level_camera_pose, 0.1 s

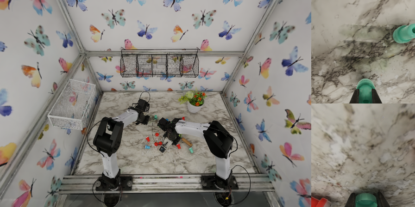R 117 871 379, 6 100 8, -76 -1 65, 25. L -77 832 524, 15 92 37, 93 0 -37, 16. Camera 887, 1 77 64, 100 -1 0
R529718345506600508424499565025 L481708381515592537593500463016

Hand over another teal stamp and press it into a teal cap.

R529718344506600507425500566022 L481700381515591539593500463000
